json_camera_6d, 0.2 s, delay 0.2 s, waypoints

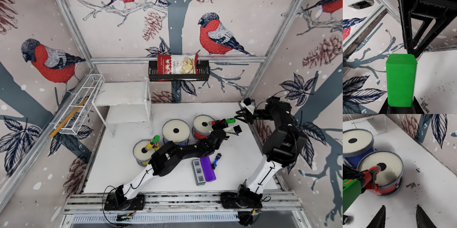R 406 7 853, -73 3 68, 50 -67 56, 39. L 325 48 841, 52 -64 56, 58 75 33, 22. Camera 879, 0 -65 -76
{"right": {"position": [0.406, 0.007, 0.853], "rotation": [-0.471, -0.745, -0.472, 0.496, -0.666, 0.557], "gripper": 0.039}, "left": {"position": [0.325, 0.048, 0.841], "rotation": [0.629, -0.152, -0.763, 0.576, 0.749, 0.326], "gripper": 0.022}}

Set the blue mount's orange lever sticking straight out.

{"right": {"position": [0.406, 0.007, 0.853], "rotation": [-0.467, -0.748, -0.471, 0.501, -0.663, 0.557], "gripper": 0.040}, "left": {"position": [0.325, 0.048, 0.843], "rotation": [0.651, -0.133, -0.747, 0.562, 0.746, 0.358], "gripper": 0.049}}
